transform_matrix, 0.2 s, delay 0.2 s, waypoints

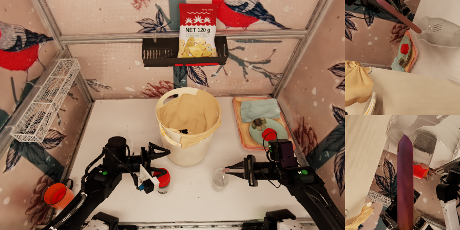R 170 -145 207, 24 86 -46, -93 6 -37, 12. L 198 88 225, 16 -96 -25, -31 19 -93, 93. Camera -125 50 876, 64 1 -77, -1 -100 -2
right matrix: 0.291 -0.926 0.242 0.170 -0.515 0.062 0.855 -0.145 -0.807 -0.373 -0.458 0.207; gripper: 0.012
left matrix: -0.939 -0.306 0.159 0.198 -0.224 0.189 -0.956 0.088 0.263 -0.933 -0.246 0.225; gripper: 0.093

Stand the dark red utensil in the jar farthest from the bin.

right matrix: 0.312 -0.915 0.256 0.176 -0.512 0.065 0.856 -0.146 -0.800 -0.398 -0.448 0.166; gripper: 0.000
left matrix: -0.942 -0.298 0.156 0.199 -0.218 0.187 -0.958 0.088 0.256 -0.936 -0.242 0.225; gripper: 0.094
